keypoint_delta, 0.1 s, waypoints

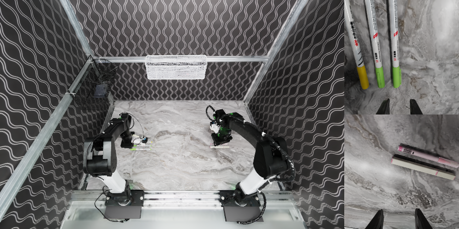R 276 792 414, 0 100 -2, 96 1 29, 36. L -267 829 421, 0 100 0, -1 0 -100, 25. Camera 899, 0 77 63, 100 1 0

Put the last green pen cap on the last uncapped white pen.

R500500500505500500496500498 L500462479500501497499500506
